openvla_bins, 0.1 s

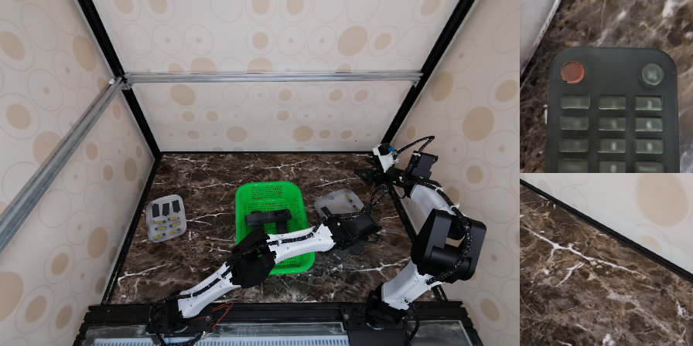R 388 -26 879, -62 -33 71, 75 -52 41, 75. L 332 228 837, 49 22 84, 70 49 -53, 47. Camera 881, 1 -65 -76

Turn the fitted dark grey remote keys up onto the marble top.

129 129 128 129 128 128 204 128 129 129 129 128 130 9
